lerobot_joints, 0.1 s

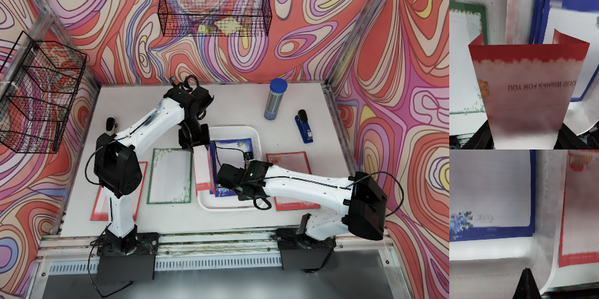R joints 64 81 57 -67 21 60, 152 -127 115, 32 -16 -93, 5 -98 19, 0. L joints -35 115 104 -79 10 -41, 299 57 144, -10 -16 -98, 11 -98 15, 50. Camera -128 -10 900, 49 -3 -87, -3 -100 1
{"right_j1.pos": 64.2, "right_j2.pos": 81.2, "right_j3.pos": 56.9, "right_j4.pos": -66.6, "right_j5.pos": 20.8, "right_j6.pos": 59.6, "right_grip.pos": 0, "left_j1.pos": -35.3, "left_j2.pos": 115.2, "left_j3.pos": 104.4, "left_j4.pos": -78.7, "left_j5.pos": 10.5, "left_j6.pos": -40.7, "left_grip.pos": 55}

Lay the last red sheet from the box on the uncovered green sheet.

{"right_j1.pos": 64.2, "right_j2.pos": 80.3, "right_j3.pos": 57.5, "right_j4.pos": -67.3, "right_j5.pos": 20.5, "right_j6.pos": 59.7, "right_grip.pos": 0, "left_j1.pos": -23.4, "left_j2.pos": 104.0, "left_j3.pos": 94.4, "left_j4.pos": -75.8, "left_j5.pos": 9.6, "left_j6.pos": -26.1, "left_grip.pos": 49}
